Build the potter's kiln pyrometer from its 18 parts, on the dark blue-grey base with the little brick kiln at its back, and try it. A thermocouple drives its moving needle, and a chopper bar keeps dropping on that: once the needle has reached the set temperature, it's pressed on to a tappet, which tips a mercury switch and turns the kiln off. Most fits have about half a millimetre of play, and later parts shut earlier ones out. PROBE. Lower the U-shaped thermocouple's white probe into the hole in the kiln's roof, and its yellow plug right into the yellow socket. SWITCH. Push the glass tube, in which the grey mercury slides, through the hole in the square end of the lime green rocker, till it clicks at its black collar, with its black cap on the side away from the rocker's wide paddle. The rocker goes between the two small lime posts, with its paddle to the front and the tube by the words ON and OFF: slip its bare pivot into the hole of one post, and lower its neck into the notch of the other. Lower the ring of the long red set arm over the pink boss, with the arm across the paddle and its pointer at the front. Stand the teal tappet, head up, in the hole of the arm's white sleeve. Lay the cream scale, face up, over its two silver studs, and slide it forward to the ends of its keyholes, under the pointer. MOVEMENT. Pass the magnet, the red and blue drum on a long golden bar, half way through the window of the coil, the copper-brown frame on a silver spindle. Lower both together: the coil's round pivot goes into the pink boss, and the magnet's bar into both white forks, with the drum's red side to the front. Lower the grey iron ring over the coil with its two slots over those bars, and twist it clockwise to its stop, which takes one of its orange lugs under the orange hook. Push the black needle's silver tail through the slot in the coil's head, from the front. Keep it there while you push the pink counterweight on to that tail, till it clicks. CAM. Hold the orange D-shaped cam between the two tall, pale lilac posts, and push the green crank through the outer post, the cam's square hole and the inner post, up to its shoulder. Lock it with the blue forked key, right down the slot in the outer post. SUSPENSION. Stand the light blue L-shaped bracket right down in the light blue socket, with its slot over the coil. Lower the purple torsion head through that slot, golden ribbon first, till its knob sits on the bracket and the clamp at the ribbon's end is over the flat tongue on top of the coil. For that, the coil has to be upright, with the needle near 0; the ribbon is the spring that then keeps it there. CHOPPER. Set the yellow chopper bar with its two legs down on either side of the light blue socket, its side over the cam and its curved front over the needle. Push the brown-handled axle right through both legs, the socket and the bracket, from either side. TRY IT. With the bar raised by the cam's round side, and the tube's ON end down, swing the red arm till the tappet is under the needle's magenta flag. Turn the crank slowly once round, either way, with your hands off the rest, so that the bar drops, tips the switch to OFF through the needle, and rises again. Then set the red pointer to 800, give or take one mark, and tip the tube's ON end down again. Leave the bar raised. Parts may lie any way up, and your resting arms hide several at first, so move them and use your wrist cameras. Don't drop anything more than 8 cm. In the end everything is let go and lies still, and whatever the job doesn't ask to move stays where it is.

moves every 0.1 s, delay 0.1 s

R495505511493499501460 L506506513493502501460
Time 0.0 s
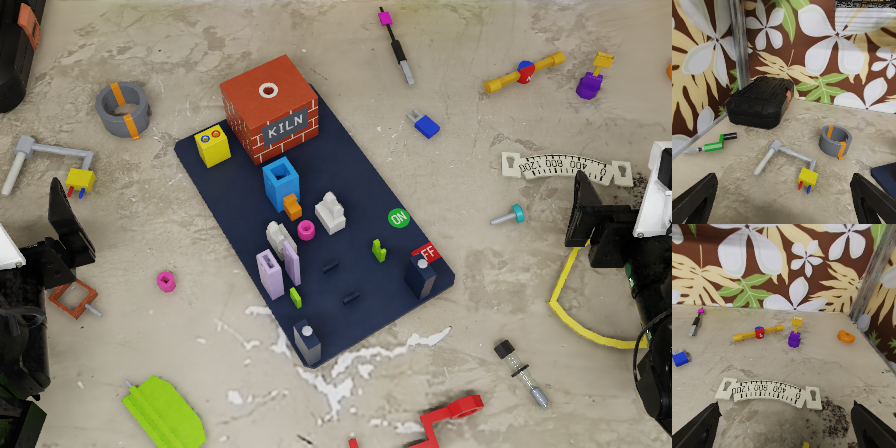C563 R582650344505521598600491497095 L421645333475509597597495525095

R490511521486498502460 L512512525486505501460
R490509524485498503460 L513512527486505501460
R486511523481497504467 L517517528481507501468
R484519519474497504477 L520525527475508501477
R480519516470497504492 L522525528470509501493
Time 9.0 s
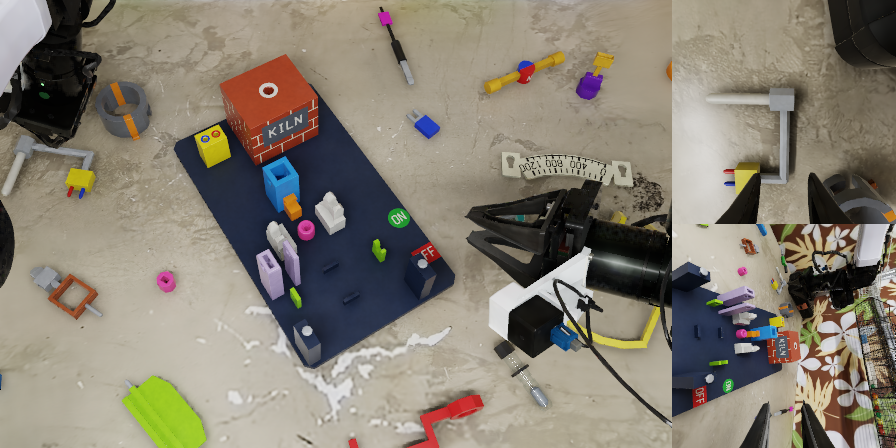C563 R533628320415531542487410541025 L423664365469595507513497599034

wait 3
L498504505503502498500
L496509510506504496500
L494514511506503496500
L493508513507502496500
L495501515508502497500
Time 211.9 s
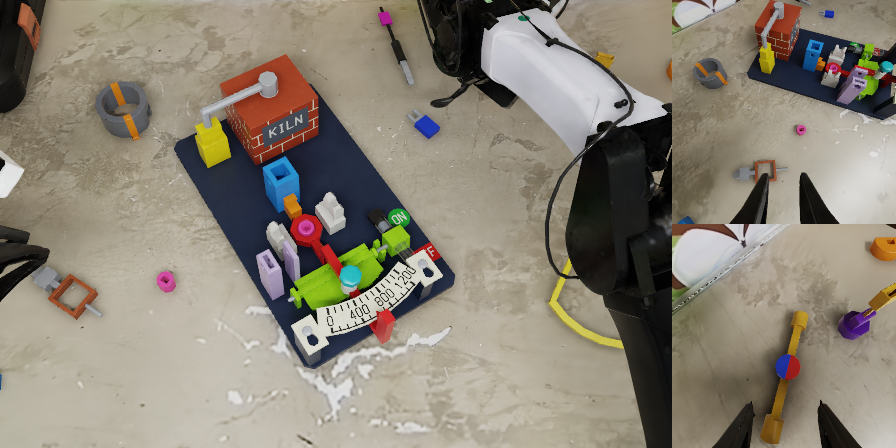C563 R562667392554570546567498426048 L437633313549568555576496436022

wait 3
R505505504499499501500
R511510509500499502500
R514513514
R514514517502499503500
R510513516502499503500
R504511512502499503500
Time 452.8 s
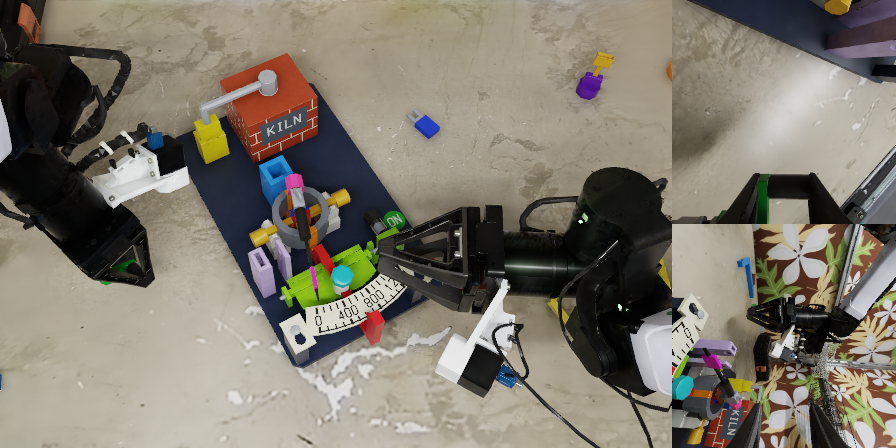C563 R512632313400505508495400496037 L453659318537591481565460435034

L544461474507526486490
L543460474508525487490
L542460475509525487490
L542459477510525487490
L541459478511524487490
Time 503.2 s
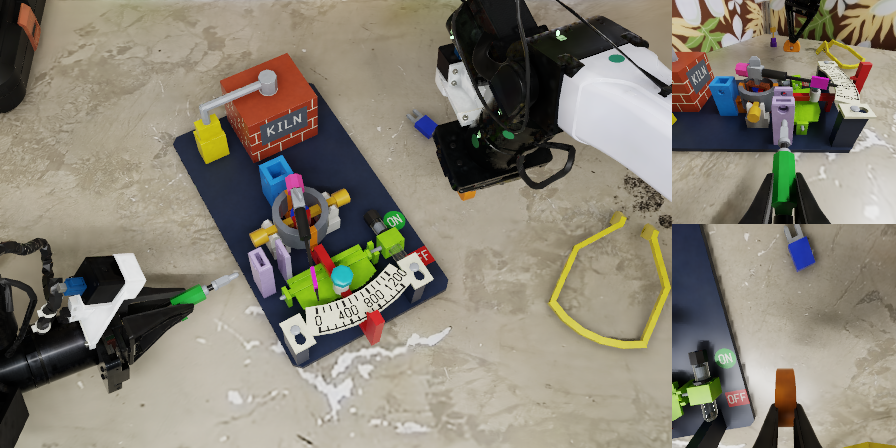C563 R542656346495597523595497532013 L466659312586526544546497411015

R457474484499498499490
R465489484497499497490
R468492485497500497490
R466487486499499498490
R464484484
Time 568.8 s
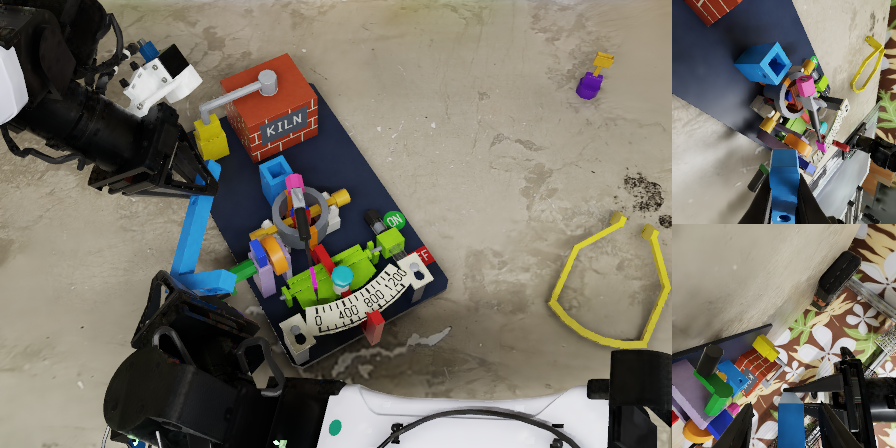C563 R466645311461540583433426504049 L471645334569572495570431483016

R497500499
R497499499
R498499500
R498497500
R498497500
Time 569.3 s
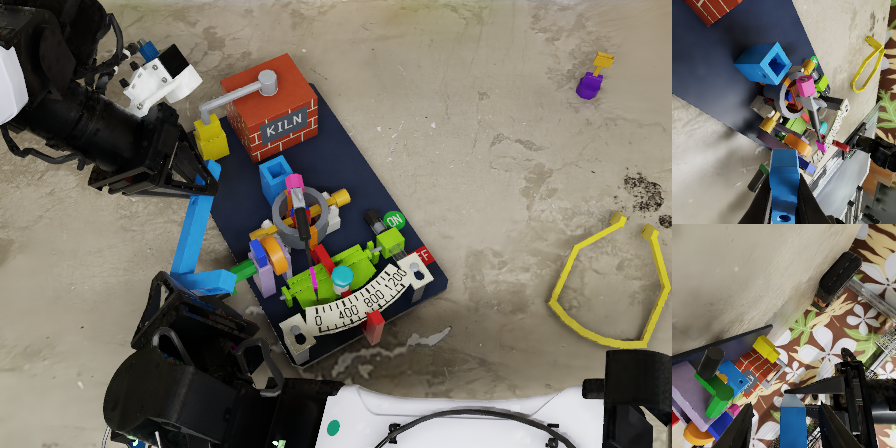C563 R466645311461540583433426504049 L471645334569572495570431483016

R498497500
R498497500
R499497501
R499497500
R499498500
R499498500
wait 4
R500500500500500500460
R500500500500499500460
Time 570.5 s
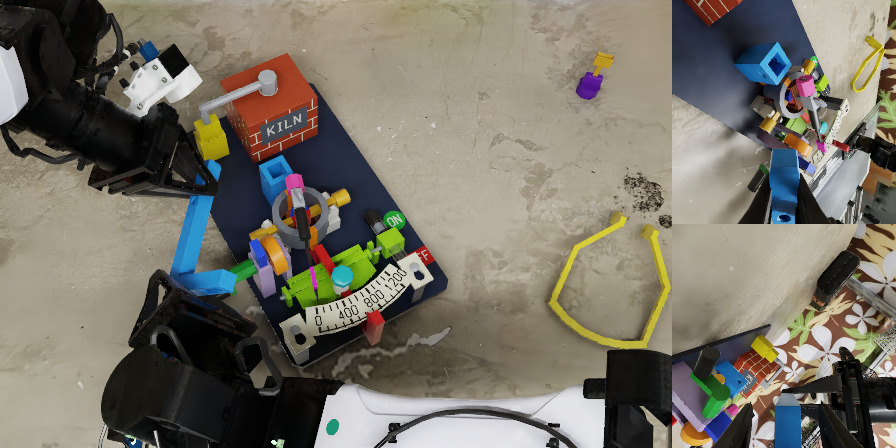C563 R465645311460540583433426504040 L471645334569572495570431483016

R500500500500499500469
R500500500500500499485
R500500499500499499485
R500500499500499499485
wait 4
L500500498499500500514
L499500497499500500514
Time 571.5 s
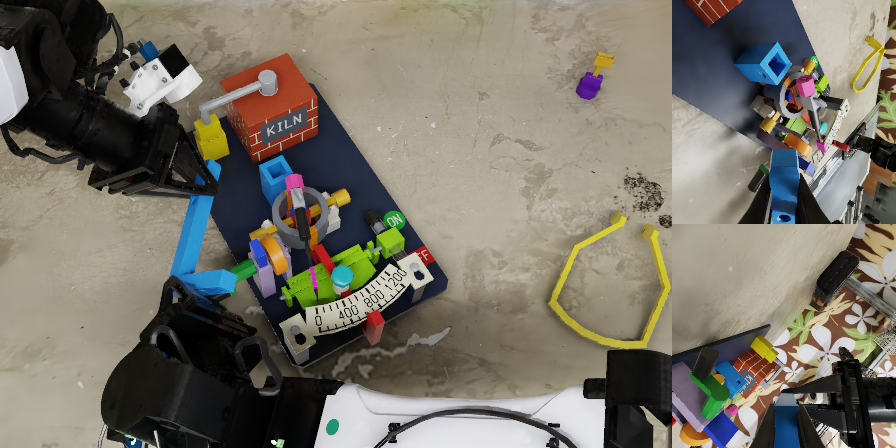C563 R465644311460540583433426504016 L471645334569572495570431483016

L489491498500501500512
R502499500 L479483498501502500500
R503500501500501499490 L469475496508504501500
R504501500500502498490 L462474492514504502500
R504502500 L468479486514504502500
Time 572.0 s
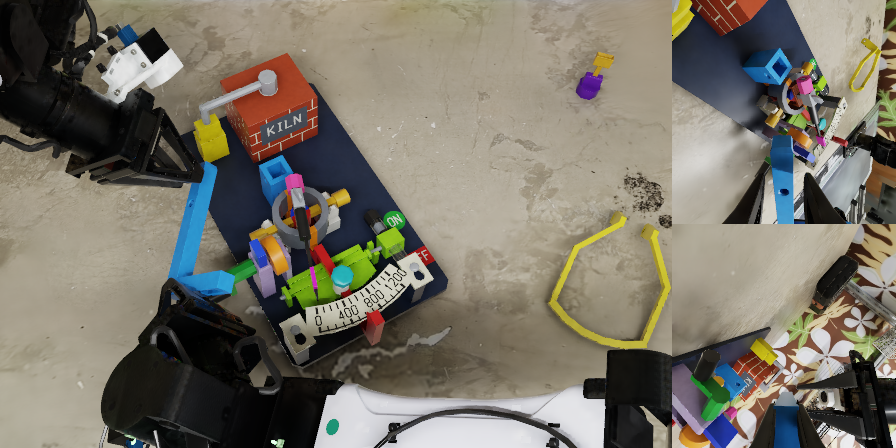C563 R465645311459541582432426503016 L465641335569572497570432480028

R502485500500501497490 L471477481518505503500
R501469502500502496490 L473480479520506503500
R500463502500502497490 L476487482517505504500
R500452502 L478491485518504504500
R503449501500502501490 L480493487518504505500
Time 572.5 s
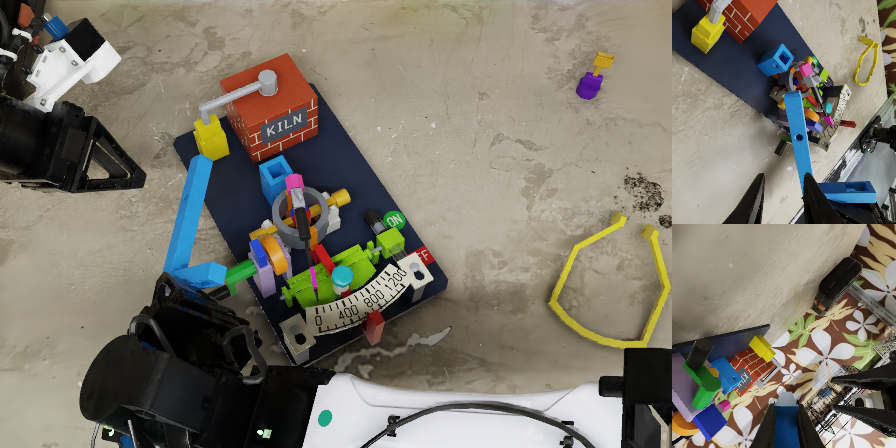C563 R464642311462544581429430504016 L456634330568573508571438466028

R504445501500503502490 L480494486519504505500
R504456501500503503490 L484494491516504504500
R508456503497505507490 L484495490517504505500
R511457506495507511490 L482498487519504506500
R510458508494507513490 L482499485518503507500
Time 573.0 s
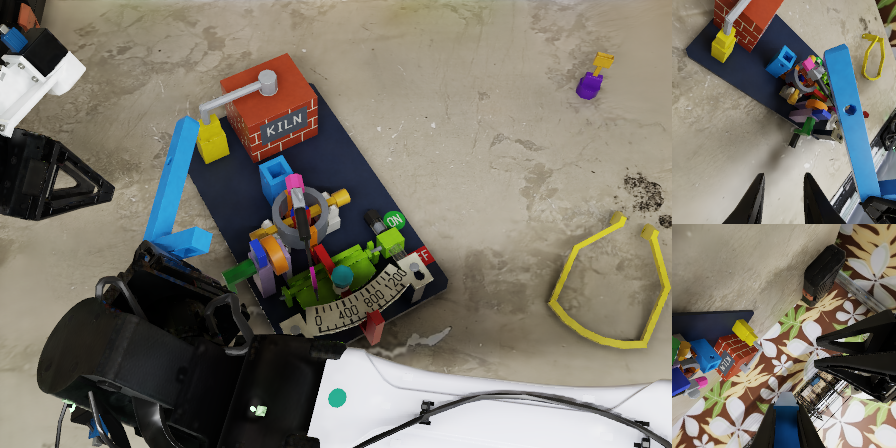C563 R463626312462545581430429506016 L449631325565573520572449453028

R511458510493509518490 L479497484522503508500
R513463514491511521490 L478498484525504510500
R513472515489512524490 L476503481527504512500
R513477515488512525490 L477504481528504514500
R512480514488512526490 L481504485527502515500
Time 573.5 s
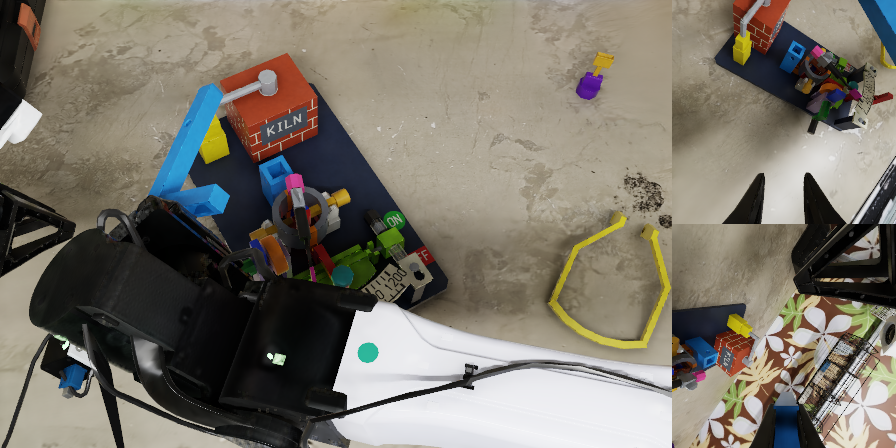C563 R466616317463545581443420519016 L442631318560572535574466442028

R510480514488513528490 L484505488526500515500
R509479514489513529490 L489503495518500512500
R508479515489513530490 L492502501512500508500
R508480515489513530490 L494500506507500505500
R508481515489513530490 L495503504504500503500
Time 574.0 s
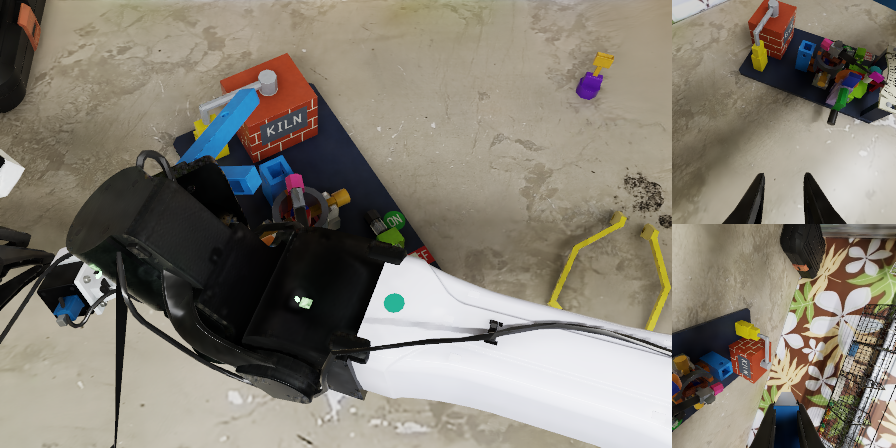C563 R471616324465549580472413541016 L438632312551568553577492436028

R507481515489513530490 L496504502503500503500
R507481514490513531490 L496504501502500502500
R507482514490513531490 L497503500
R507482515490514532490 L498501500
R507484515490514531490
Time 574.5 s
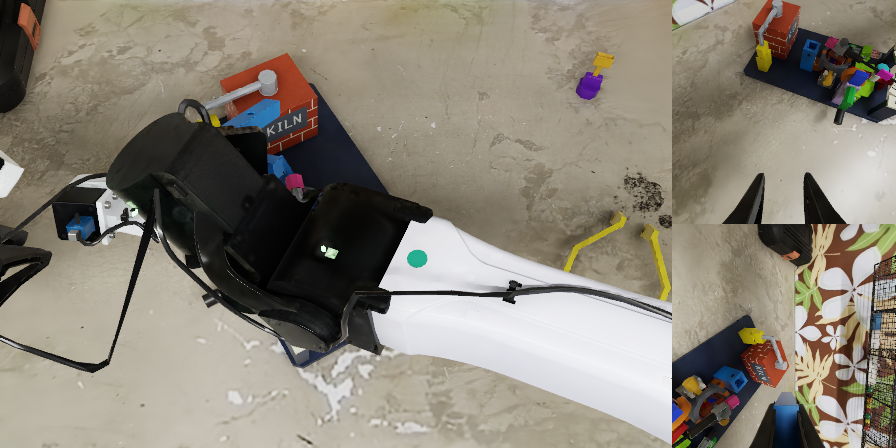C563 R475617331465551578503417556016 L437633313550568554577495436028

R507487515490514531490
R507489514490513530490
R507490514490513531490
R508490514490513530490
R507489514491513531490
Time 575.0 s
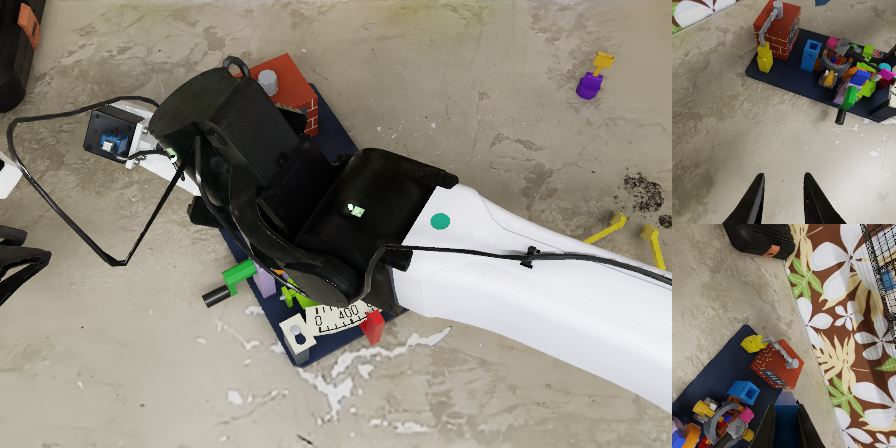C563 R479618338464552577535431563016 L437633313549568555577496436028

R507488514491513531490
R507488514491513531490
R508487514491514531490
R508487514491514531490
R509488513491513530490
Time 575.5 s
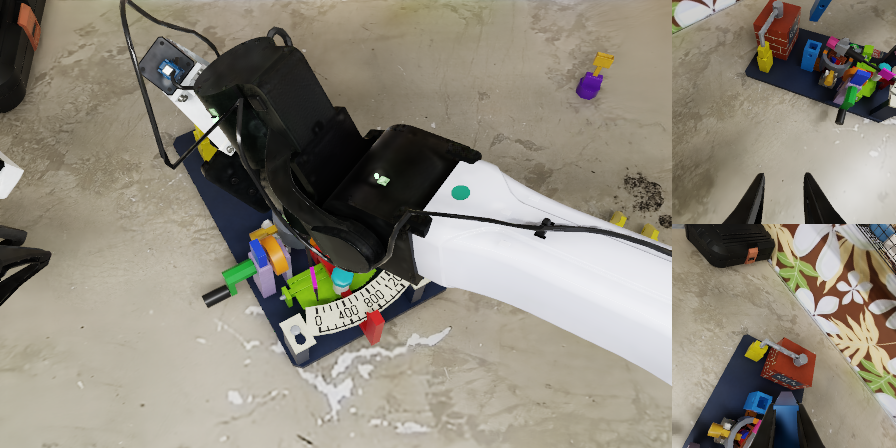C563 R483621344464553577563453562016 L437633313549568555577496436028

R509489513491513530490
R509489513492513529490
R508489511493512528490
R505488508495509524490
R501488506498506520490
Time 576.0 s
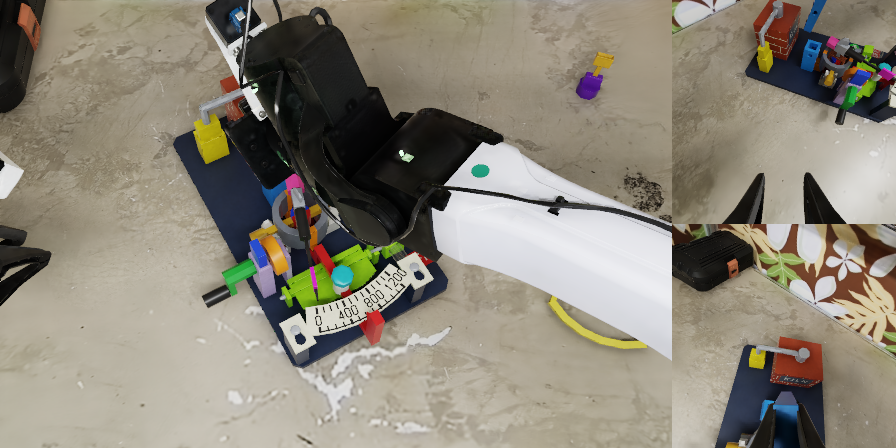C563 R488625350463554576582480554016 L437633313549568555577496436028

R498488504500504517490
R496489504502503514490
R496490504503502513490
R496491505503502512490
R497491505503502511490
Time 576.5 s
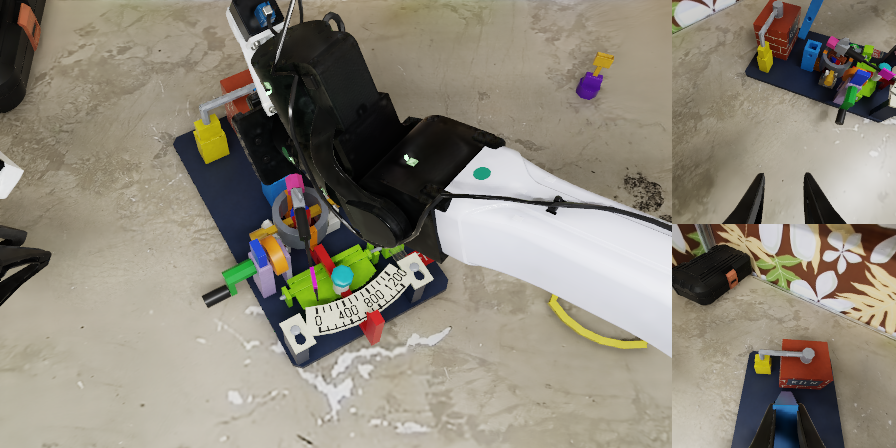C563 R488627351460552576586492551016 L437633313549568555577496436028

R498489504503501509490
R498489503503501507490
R499490502502501506490
R499491501502501506490
R499491501502501505490
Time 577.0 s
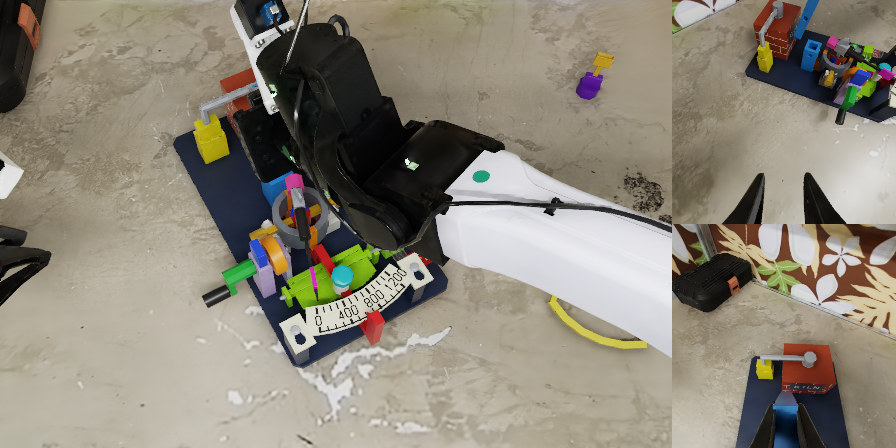C563 R487626352459549577586495550016 L437633313549568555577496436028

R500492501502501505490
R500491501502500504490
R501492500
R501493500
R500495499
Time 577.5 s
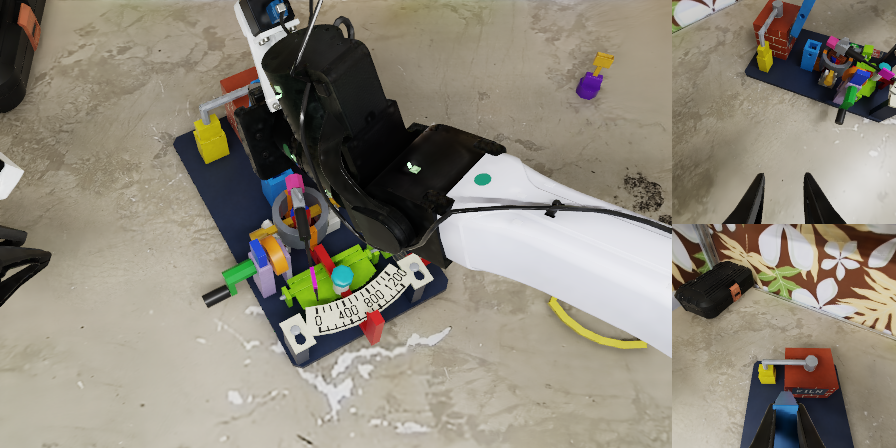C563 R487626352457547577587498549016 L437633313549568555577496436028

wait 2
R500502499
R500503499
R500503499
R500502499
hold
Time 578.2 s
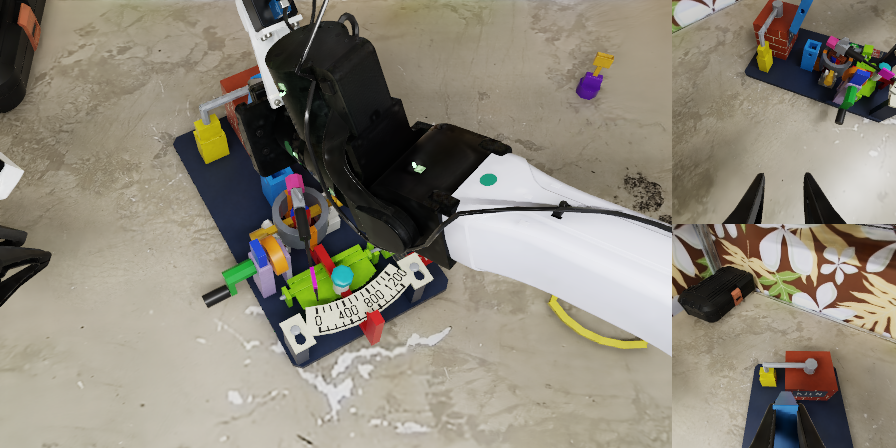C563 R487624352457546578587498550016 L437633313549568555577496436028

hold
R501507499493499495490
R503512498486499490490
R503514497482498488490
R503517498481498487490
R505531495480498486490
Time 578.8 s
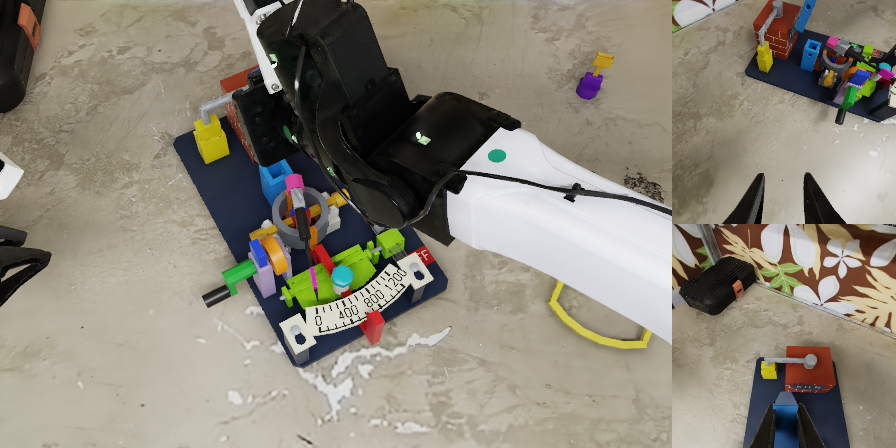C563 R487621352457552574586498551016 L437633313549568555577496436028

R503534498480499486490
R501529502481499488490
R500521503486500491490
R502518501491500494490
R504520497493500494490
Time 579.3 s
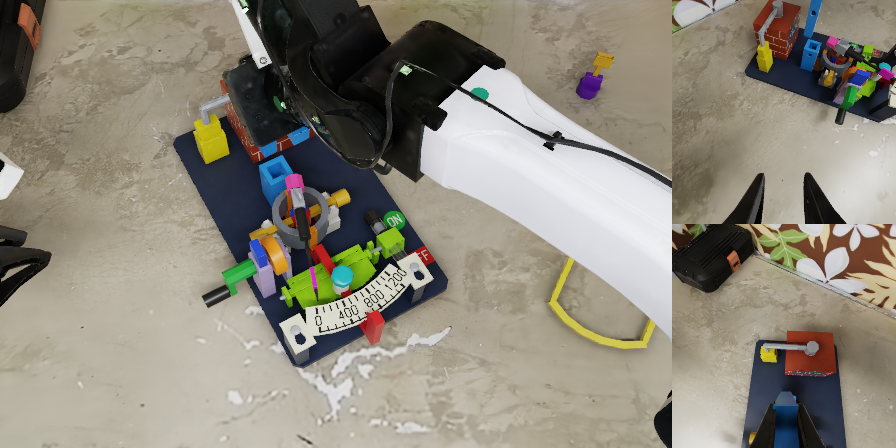C563 R487623353462567564585498553016 L437633313549568555577496436028

R502519499494500495490
R501516500495500496490
R500515501496500497490
R499512502497500498490
R499508502
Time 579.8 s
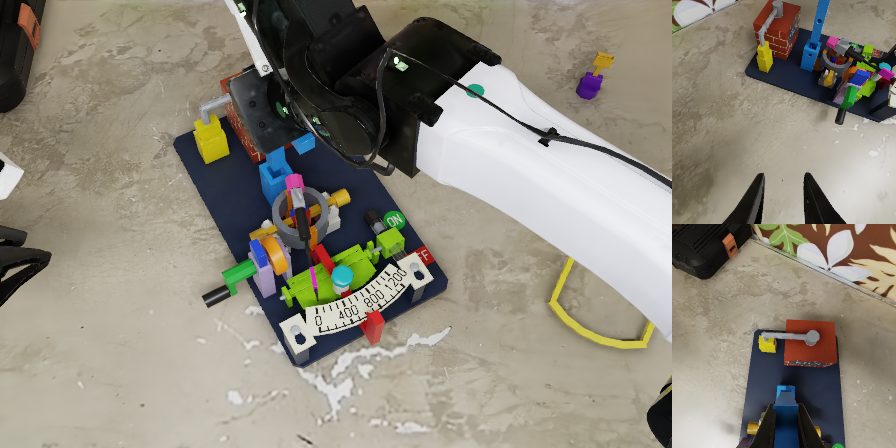C563 R488626351465572560585497553016 L437633313549568555577496436028

R499502502
R500498502
R500497501
hold
hold
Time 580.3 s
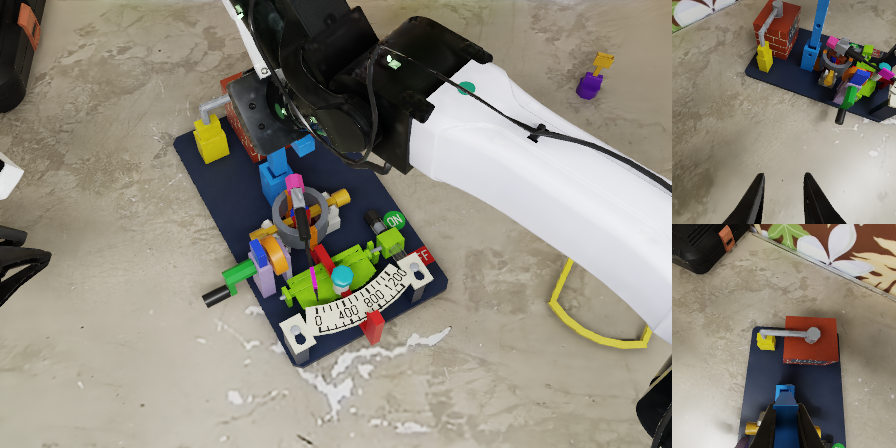C563 R488628352466573559585497553016 L437633313549568555577496436028

hold
R500499499501502501490
R500500499502503502490
R500500499502503502490
R502500499502503501490
R503496500502502501490
R503495500
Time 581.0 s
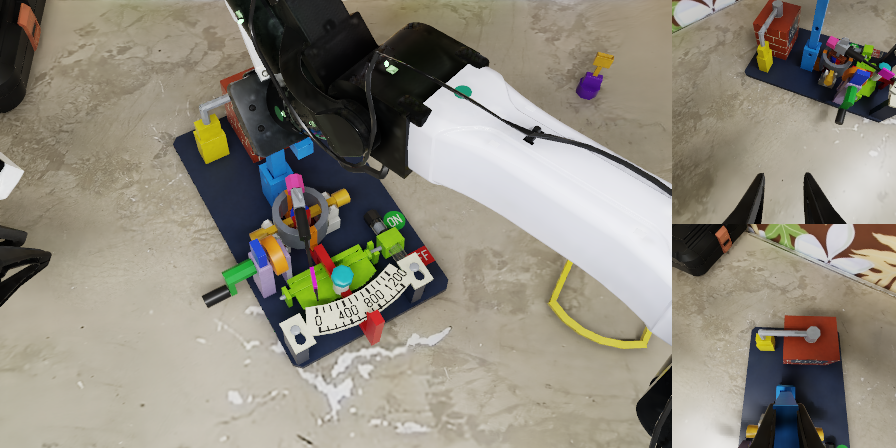C563 R488629352466573560586498551016 L437633313549568555577496436028

R503495499
R503495499
R503494499
R502494500
R502494500
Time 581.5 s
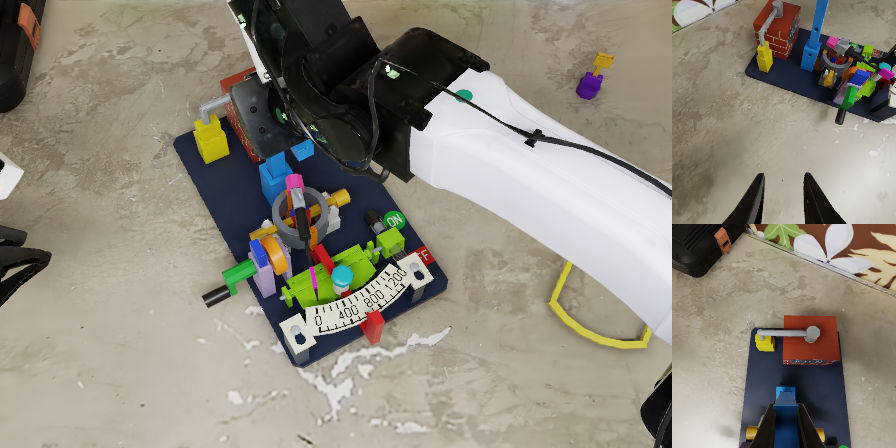C563 R488629352466572560586499550016 L437633313549568555577496436028

R502495500
R501496500
hold
hold
R498501498
